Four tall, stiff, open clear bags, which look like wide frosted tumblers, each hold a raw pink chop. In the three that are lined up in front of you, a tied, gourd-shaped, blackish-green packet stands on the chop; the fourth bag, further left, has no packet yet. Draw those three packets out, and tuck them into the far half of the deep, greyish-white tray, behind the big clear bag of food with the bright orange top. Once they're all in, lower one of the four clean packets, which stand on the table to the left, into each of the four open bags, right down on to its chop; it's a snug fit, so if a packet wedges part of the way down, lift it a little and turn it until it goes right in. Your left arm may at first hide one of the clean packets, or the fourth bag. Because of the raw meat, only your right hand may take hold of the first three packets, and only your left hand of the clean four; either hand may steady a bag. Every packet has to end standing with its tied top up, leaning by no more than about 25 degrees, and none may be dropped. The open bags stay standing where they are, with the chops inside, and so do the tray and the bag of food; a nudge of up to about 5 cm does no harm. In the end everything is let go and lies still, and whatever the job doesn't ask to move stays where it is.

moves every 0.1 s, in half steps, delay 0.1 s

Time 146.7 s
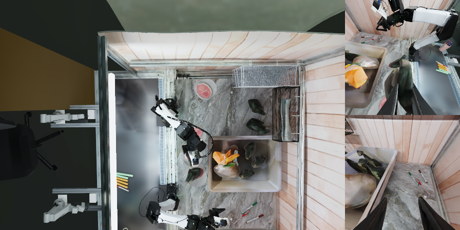C592 R578944077588544516518500402060 L521911169501556417402486489023

L474460496476512486490
L474454496476512486490
L474448498476512484490
L474448498476510486490
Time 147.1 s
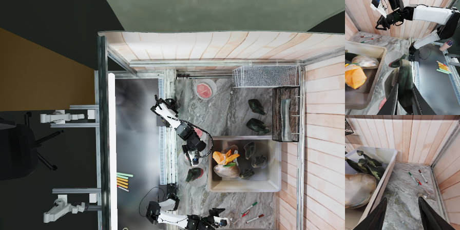C592 R578944077588544516518500402060 L521913169501556417402486490023

L472448498478510486490
L472450498478510486490
L476452498480510488490
L484466498484508492490
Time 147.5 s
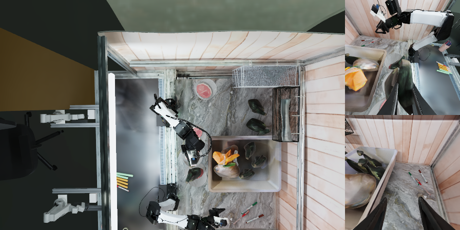C592 R578944077588544516518500402060 L519910169501552414401489493023

L496482494492504496490
L504496494
L506502496
L506504498
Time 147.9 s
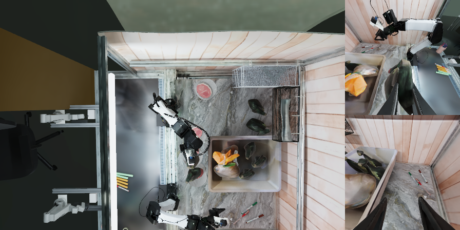C592 R578944077588544516518500402060 L517906169499546411400492497023

L506504498
L504504498
L504504498
hold
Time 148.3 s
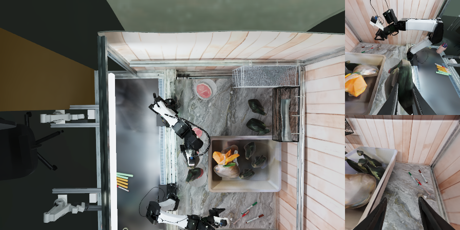C592 R578944077588544516518500402060 L518907169499547412400491496023

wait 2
L502508502
L502518502
L502526502
L500530504
L498524506
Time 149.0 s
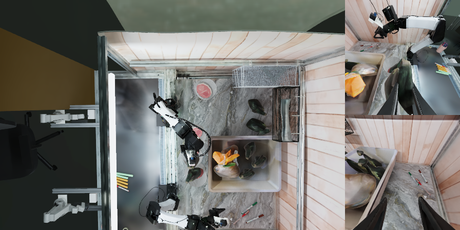C592 R578944077588544516518500402060 L518910168498548412401490496023

L498518506
L502516508496498496490
L504516510
L506518516
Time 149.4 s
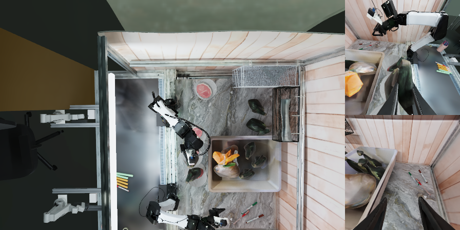C592 R578944077588544516518500402060 L518914169498548412401490496023

L506518520
L504518520
L500516518496504496490
L494518514496506496490
